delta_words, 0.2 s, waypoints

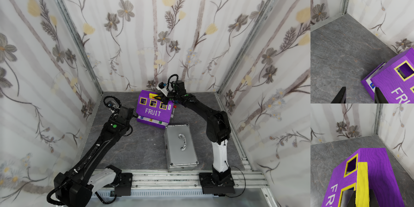R 12 662 603, -90 35 27, 29 0 96, 16. L -195 631 442, -28 53 80, 78 -36 51, 37. Camera 901, 1 77 63, 100 -1 0

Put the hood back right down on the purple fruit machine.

R down 25 away 1 tipnear 1 close 15 L right 1 tipaway 0 open 1
